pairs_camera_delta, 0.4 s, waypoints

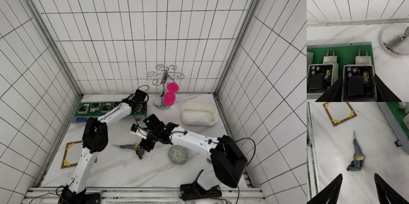R -59 217 790, -55 41 73, 33 -70 64, 71. L -97 39 1016, 3 7 100, 100 0 -3, 59. Camera 860, -2 -67 -74

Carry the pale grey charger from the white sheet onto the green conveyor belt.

R: position x=+0 y=+0 z=+0 rotation rx=+0.0 ry=+0.1 rz=+0.0 grip=+1 | L: position x=-3 y=-13 z=-4 rotation rx=+2.7 ry=-2.2 rz=-1.7 grip=-14
